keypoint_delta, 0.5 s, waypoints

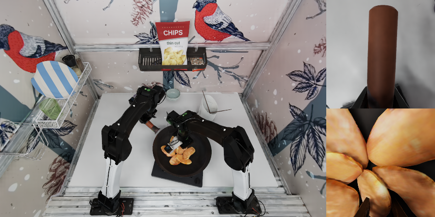R 97 806 403, 1 100 -2, -61 2 79, 27. L -115 701 510, -29 94 20, 60 2 80, 31. Camera 884, -1 77 64, 100 1 0

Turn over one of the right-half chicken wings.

R501491493495499508519500480 L500500500496500495504500505
